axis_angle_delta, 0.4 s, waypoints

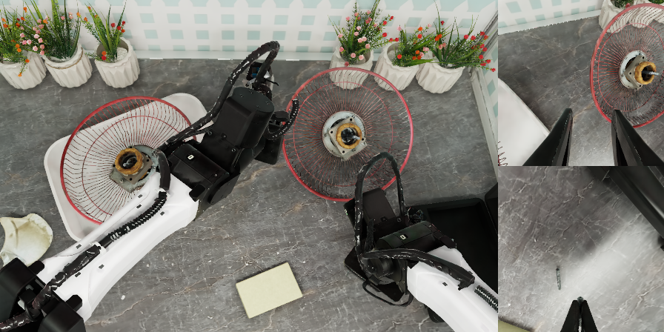R 246 -239 63, 12 -12 -99, -65 -76 1, 3. L 475 -51 201, 71 -37 -60, -39 -92 12, 33. Camera 72 1 867, 43 -3 -90, -2 -100 2

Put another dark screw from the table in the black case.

right position: 0.2 -0.4 1.3; rotation: -0.21 -0.10 0.97 0.8; gripper: 0.0
left position: 0.0 0.0 0.0; rotation: -0.73 -0.56 -0.39 0.2; gripper: 3.3
